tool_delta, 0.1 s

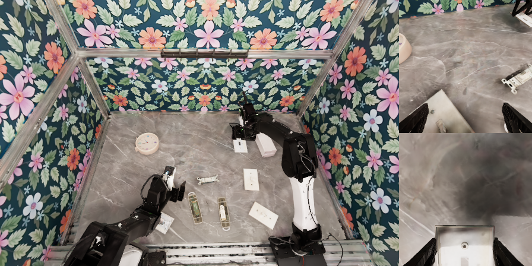R 223 869 647, -14 94 32, 99 13 4, 66. L -97 840 392, 29 48 83, 95 -1 -32, 91. Camera 923, 1 79 61, 100 -2 0

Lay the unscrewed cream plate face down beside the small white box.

R492509517489492500459 L500500499500500500501
